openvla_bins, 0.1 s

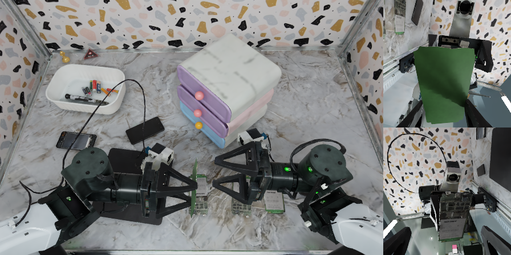R 58 92 502, -100 -5 6, 1 65 76, 88. L -5 129 486, 100 9 4, 9 -72 -68, 50. Camera 697, -2 -50 -87

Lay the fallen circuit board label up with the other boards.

121 129 131 123 129 127 254 128 128 128 128 128 128 23
